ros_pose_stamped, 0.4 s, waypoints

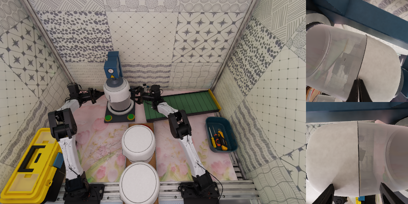R 560 88 156, 20 98 0, -4 1 -100, 73. L 573 286 156, 37 -92 -7, 36 8 93, 4. Camera -110 -44 889, 63 -2 -77, -2 -100 1
right_pose: {position: {x: 0.5600, y: 0.0876, z: 0.1560}, orientation: {x: -0.702, y: 0.085, z: -0.058, w: 0.704}}
right_gripper: {position: 0.0732}
left_pose: {position: {x: 0.5733, y: 0.2865, z: 0.1559}, orientation: {x: 0.678, y: 0.270, z: 0.004, w: 0.683}}
left_gripper: {position: 0.0035}

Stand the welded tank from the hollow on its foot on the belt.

right_pose: {position: {x: 0.5430, y: 0.1019, z: 0.1877}, orientation: {x: -0.696, y: 0.054, z: -0.057, w: 0.714}}
right_gripper: {position: 0.0738}
left_pose: {position: {x: 0.5626, y: 0.2621, z: 0.1824}, orientation: {x: 0.682, y: 0.234, z: -0.014, w: 0.693}}
left_gripper: {position: 0.0033}
